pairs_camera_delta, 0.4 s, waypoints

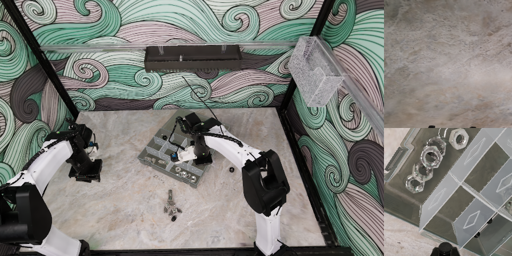R 29 132 899, -6 51 86, -20 -85 49, 11. L -373 197 843, 1 66 75, 100 -6 3, 31. Camera 881, -2 -65 -76

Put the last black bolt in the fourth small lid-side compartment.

R: position x=+16 y=-65 z=+64 rotation rx=+3.8 ry=+10.3 rz=+25.7 grip=-11 | L: position x=+0 y=+0 z=+0 grip=-1
